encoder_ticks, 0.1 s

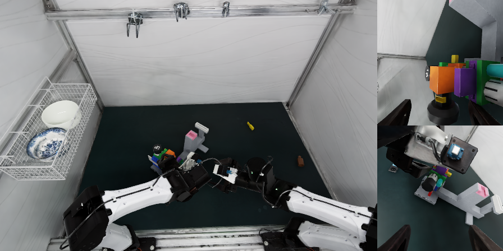R joints 44 61 27 12 -15 -29, 220 -30 169, 46 80 -37, 87 -33 37, 75. L joints -60 81 53 -43 -65 5, 266 150 175, 85 34 -41, -27 -38 -88, 76. Camera -129 82 875, 64 -2 -77, -4 -100 -1
2548,2742,2358,2185,1882,1721,75,1360,2965,2647,1555,1311,2110,76

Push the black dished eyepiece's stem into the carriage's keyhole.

2548,2742,2358,2185,1882,1721,75,1321,2994,2696,1378,1309,2001,77
